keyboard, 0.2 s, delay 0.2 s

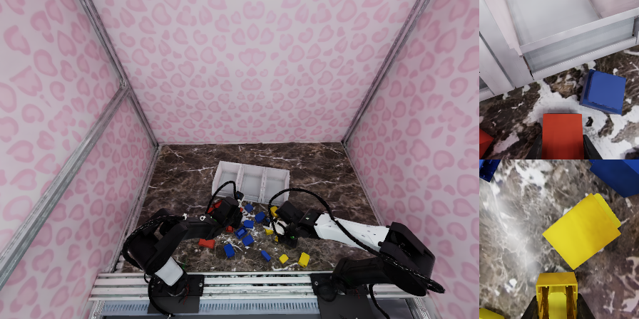R 167 862 283, -24 97 10, 39 0 92, 31. L -24 875 403, 35 74 58, 86 0 -51, 31. Camera 889, -1 77 64, 100 1 0

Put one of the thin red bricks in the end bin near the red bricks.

R> a1 r41 w29 q2 l1 x31 L> r20 s1 x31
